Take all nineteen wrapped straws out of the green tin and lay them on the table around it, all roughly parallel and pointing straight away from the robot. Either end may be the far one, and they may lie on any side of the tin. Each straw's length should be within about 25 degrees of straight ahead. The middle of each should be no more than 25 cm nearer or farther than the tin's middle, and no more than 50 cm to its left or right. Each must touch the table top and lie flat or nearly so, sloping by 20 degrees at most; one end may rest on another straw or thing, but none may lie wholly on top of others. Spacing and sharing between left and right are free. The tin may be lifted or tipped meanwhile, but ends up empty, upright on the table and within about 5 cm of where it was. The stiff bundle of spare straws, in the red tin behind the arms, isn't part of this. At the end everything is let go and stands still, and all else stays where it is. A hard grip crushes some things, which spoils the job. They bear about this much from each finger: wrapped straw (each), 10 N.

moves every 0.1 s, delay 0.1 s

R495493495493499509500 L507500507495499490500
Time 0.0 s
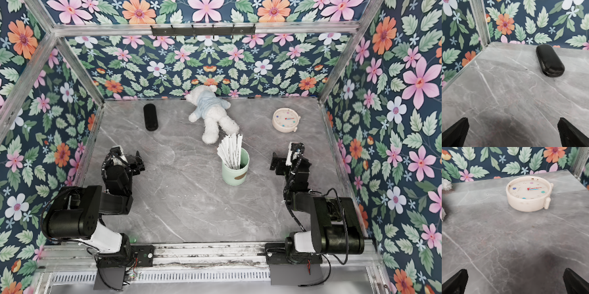C561 R568718362501541591600507495096 L401715360475526593597503525096

R490487490485497517500 L513499514489499480500
R485478487480497524492 L519500518485497472500
R482476486476497528492 L522506515482495468500
R478490478469498530488 L524524505476493467500
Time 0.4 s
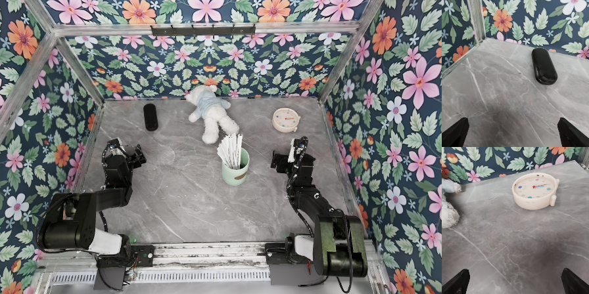C561 R566713360495547588599517496092 L403712366478532592596492526096

R476501471464499530492 L525534497472491466500
R474501467463501530487 L524532492471488467500
R473496467464503529491 L524529490471486468500
R473492468464505527488 L524530484470484470500
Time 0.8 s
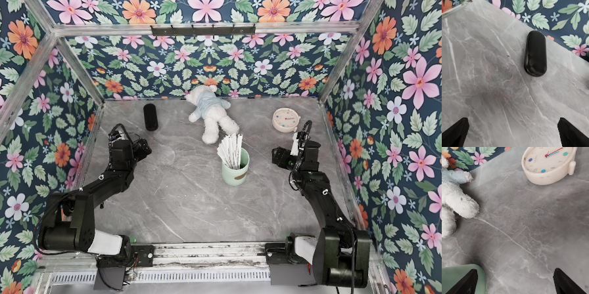C561 R561707357480566573591540490077 L410714370486554583588468536096

R472493469463507526492 L524530479470482472500
R470494468462508525490 L523528474470480474500
R468493468462509523494 L522525471470478476500
R466492468462510522494 L520522468469476478500
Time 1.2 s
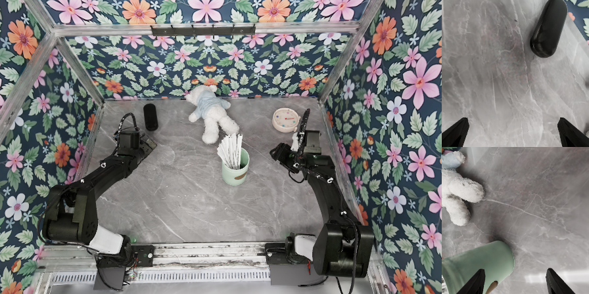C561 R554703350465580548577554466061 L419720369494577564567456559096

R466490469462511520500 L519519465469475480500
R467490470461512518500 L518518461469473483500
R466490471461513517500 L517517457468472485500
R466490472460514515500 L515515455469472489500
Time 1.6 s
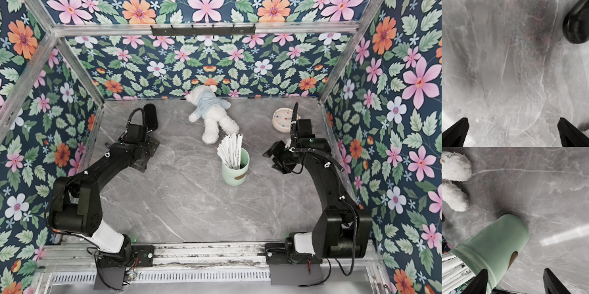C561 R544700345454586524563550441056 L425723363499590543543462582096

R465490472460515513500 L512513455469472491500
R466489474461515511500 L509512456472474494500
R467489476463515510500 L507511459475476497500
R471490479466514508500 L506510462478480498500
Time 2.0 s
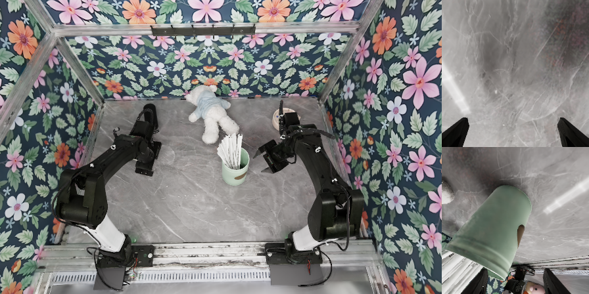C561 R534698340447585500550531419056 L429726355500598521518480596096

R474491481469513506500 L505509466481483499500
R478491484473511504500 L503506473484487500500
R481491486477509503500 L502505477487490500500
R485492488482507503500 L501503482490493500500
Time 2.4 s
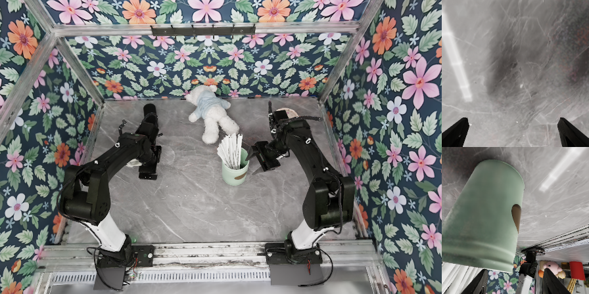C561 R527698337443581485540512409056 L431728349500600508503492600096

R489492489485506503500 L500502484491496501500
R492493490488504502500 L500502486492497501500
R495493492491503502500 L500502488493498501500
R496494493493501501500 L500502488493499501500
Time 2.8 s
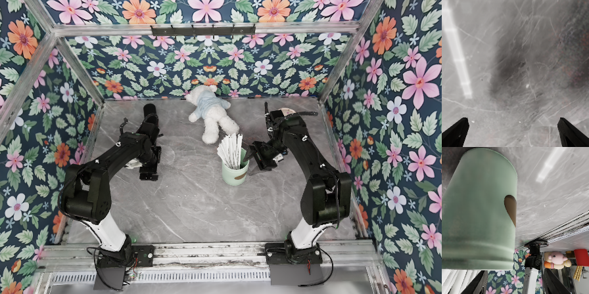C561 R525697336441578481535503406056 L431728348500600505499495600096

R496494493494501501500 L500502488494499501500
R496494493495500501500 L500501489494500501500
R497496494496500501500 L499501492496500500500
R498498495497500501500 L499500495
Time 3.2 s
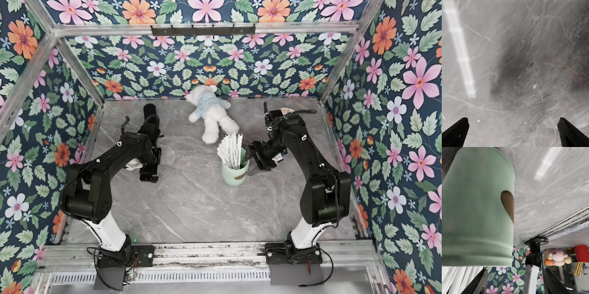C561 R524696335440577479534500406056 L432728345500600501498499600096

R500499497
hold
hold
hold
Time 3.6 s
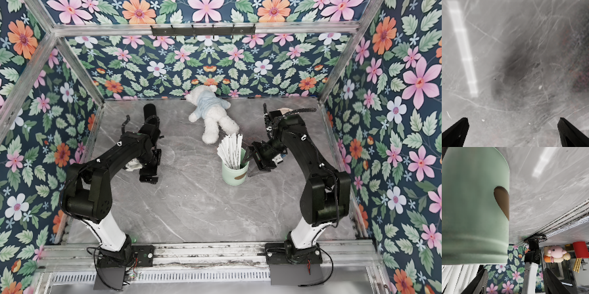C561 R524696334440576477534498406056 L432729344500600499498501600096

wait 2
R493502498 L500508501
R486503495 L500516501
R481510493 L500519501
R482516493 L500519499
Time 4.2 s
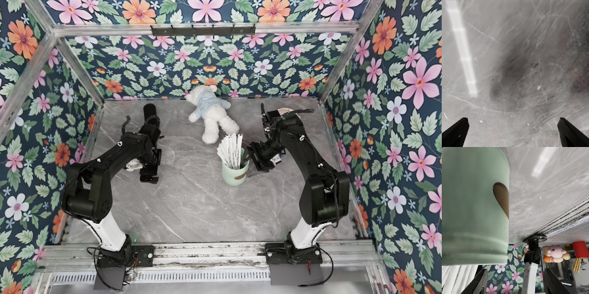C561 R522696333440576476534498406056 L432729345500600500498500600096

R489513496 L500513500
R491509503503502501500 L500510501
R491505507504502501500 L500510500
R490506507503501501500 L499511499
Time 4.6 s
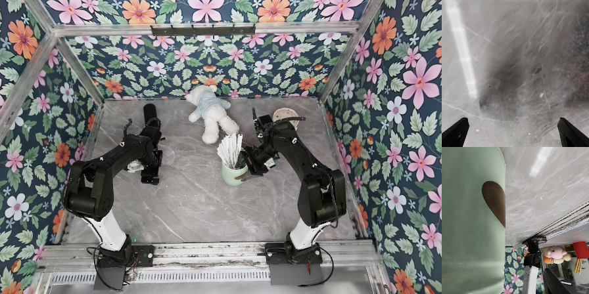C561 R517700331441576474535495406056 L432733345500600500498500600096

R493506504 L499509498
R494508504 L499509498
R494509504 L500509498
R493511503 L499511498
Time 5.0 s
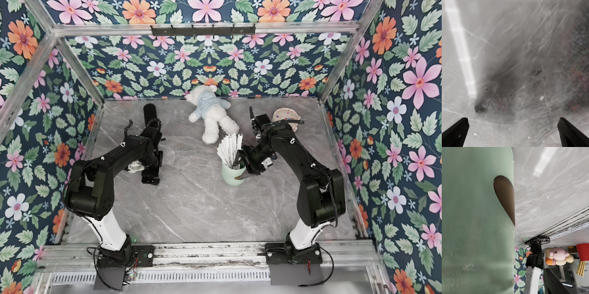C561 R515701333440576476534498406056 L432734345500600500498500600096

R494509502 L499510498
R495508501 L499511497
R496509501 L500512497
R497508500500501500474 L499511497
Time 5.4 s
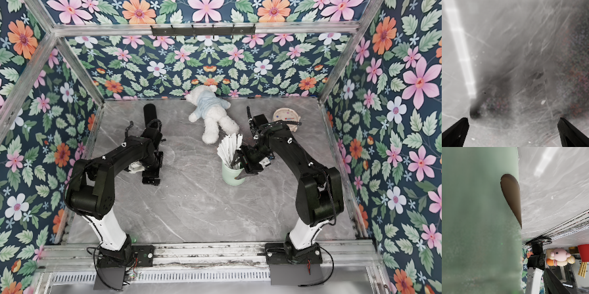C561 R513702334440576477534498406056 L432736345500600500498500600096

R499508499500500500474 L499509498
R500507499499500500486 L499506499
R500506499 L499505498
R500506498 L499505498
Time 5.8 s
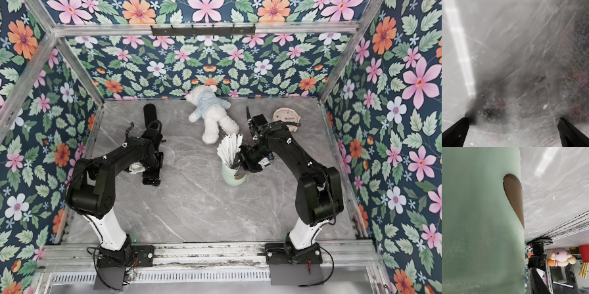C561 R513703334440576477534498406031 L432737345500600500498500600096

R500505498 L499505498
R500504499500500500470 L499505498
R499501500501500500470 L499505498
R500500500501500500489 L500505498
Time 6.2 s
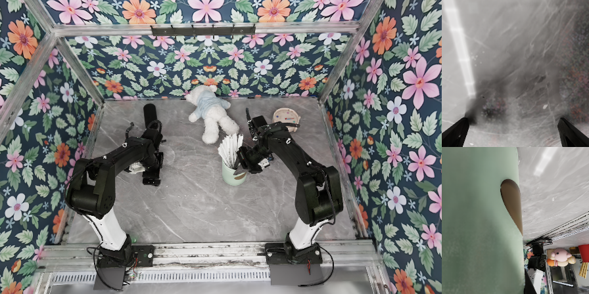C561 R513704334440576476534498406012 L432737345500600500498500600096

R500501500501500499489 L500505498
R500501500501500499489 L499505498
L499505498
L499505498
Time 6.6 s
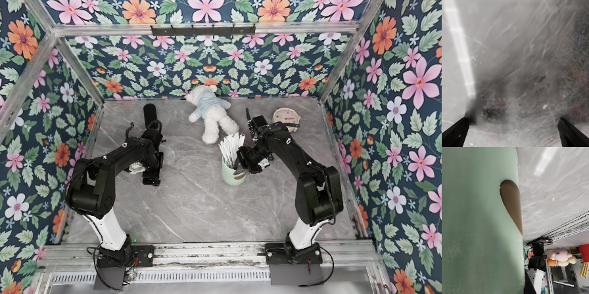C561 R513704334440576477533498406012 L432737345500600500498500600096

L499505497
L499505497
L499505497
L499505497
L499505498
L499505497
L499505497
L499505498
L499505497
L499505497
L499505497
R499488501506500496490 L499492497
R498476502513500493490 L499479497
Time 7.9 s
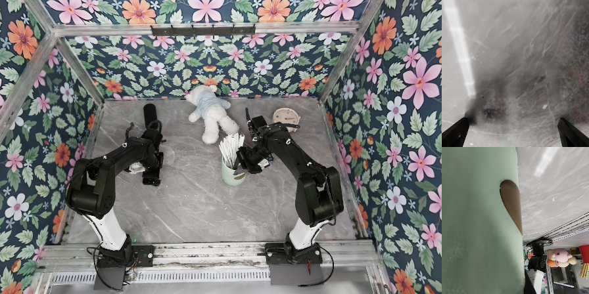C561 R513704334440577477534498406012 L432737345500600500498500600096

R493472504521501494490 L499466497500500499500
R490469507527502497490 L499454497500500497500
R484474510530502500490 L498448498502500490500
R479482512531503502490 L496448496502500484500
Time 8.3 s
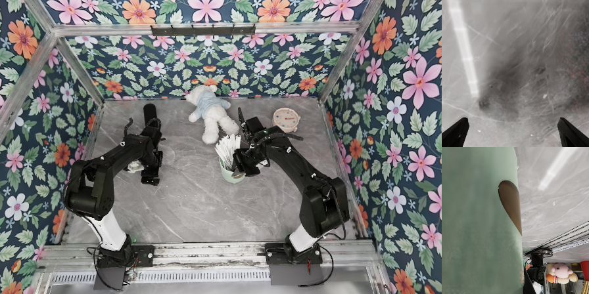C561 R511701331447584488536510407011 L432731345501600499498501600096

R473492515532503503490 L493457491501500479500
R469495519533504504490 L496464490500501477500
R464493523535504505490 L500468490501503475500
R459489527537504507490 L502469491502503474500
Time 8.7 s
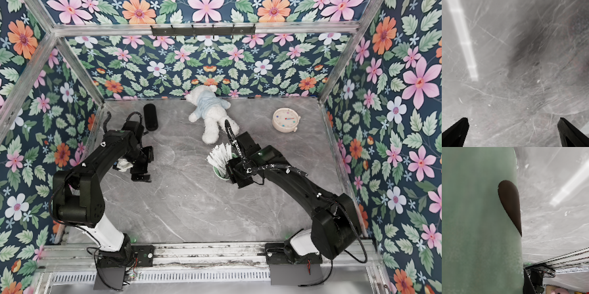C561 R505706327451587506540528413011 L428722343519598499495502600096

R456487528539504508490 L503468491503503473500
R455488528539505509490 L503467491503503473500
R454490528538506509490 L505472493503504480500
R454493527537506509490 L507477495504504487500
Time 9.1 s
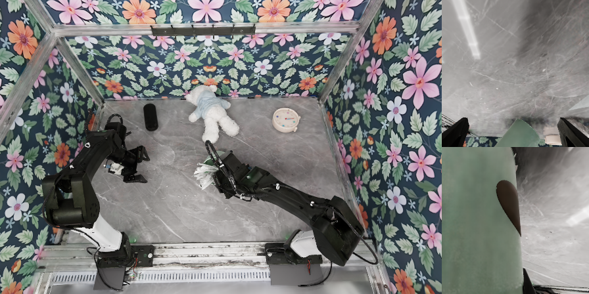C561 R494712326450582529543552426011 L426717341541591499495503600096

R464487528529506509490 L508481499504503493500
R466490528528505509490 L506483500504502495500
R466495525528504507490 L505484501504501497500
R470493523525503507490 L504484501504501498500
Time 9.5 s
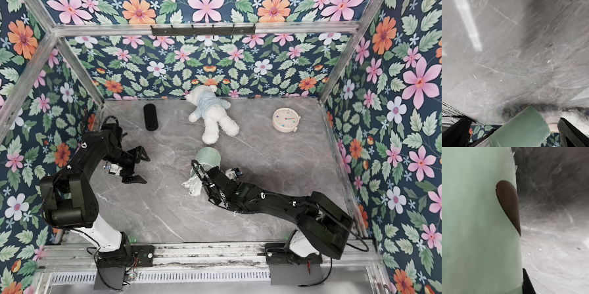C561 R484718328449572547542569441011 L427716340548588498498503600096

R467497520526501505490 L502486501503500499500
R468503519527500503490 L501490501
R468507520530499499490 L501496500
R470508518530497496490
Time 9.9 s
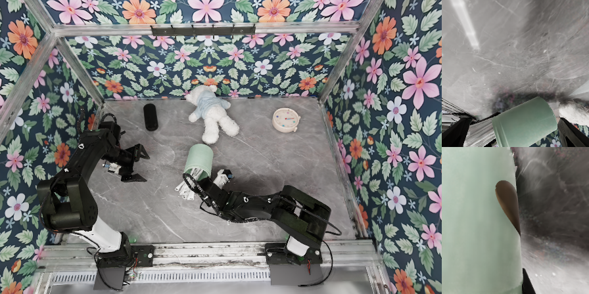C561 R476724331449560562544579459011 L428712340549587501498500600096

R478501517527497491490
R483496517525497488490
R487489516522497485490
R488484518520498484490
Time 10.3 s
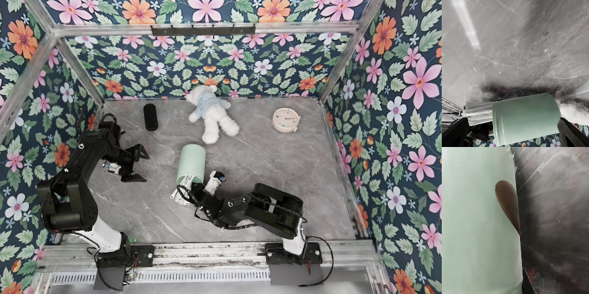C561 R472731332453552572557580480011 L428712340549587501498500600096

R491480517518499482490
R493478517517500481490
R495478516516501480490
R497481515514502478490
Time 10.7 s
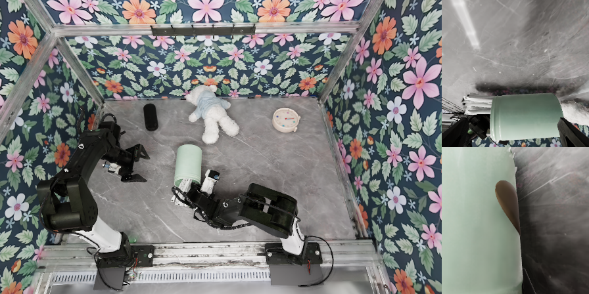C561 R471732334460552576574567493011 L428712340549587501498500600096

R499481515513502477490
R500481514512503476490
R501479513512504476490
R502478512512504475490
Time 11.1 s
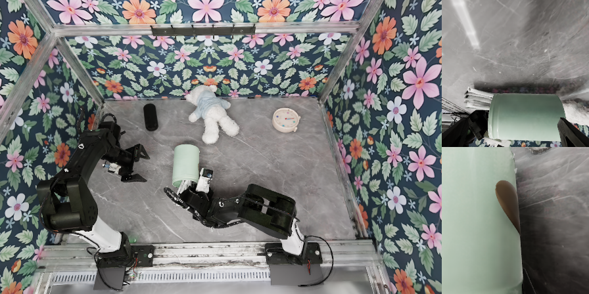C561 R472731335472554579589546500011 L428712340549587501498500600096

R502477511512505475490
R503477511512505475490
R504476511513506475490
R505476511513507475490
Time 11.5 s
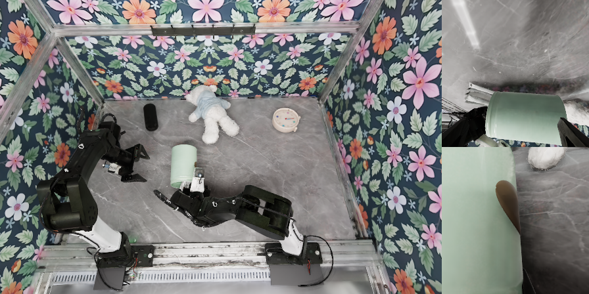C561 R473729335486554583598521503010 L428712340549587501498500600096

R504476510515508476490
R503476509517508476490
R503481509521508482490
R503485509524507488490
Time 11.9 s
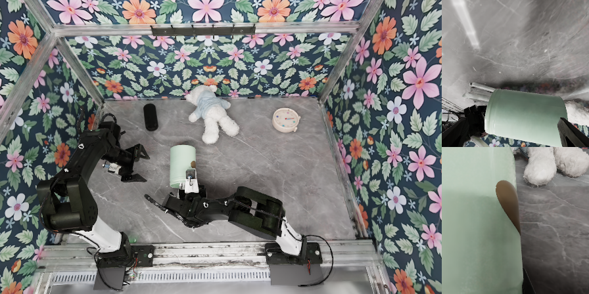C561 R474727335501547588600495502010 L428712340549587501498500600096

R502484516522506495490
R501485521519505500490
R500485534512505502490
R498485545507504503491
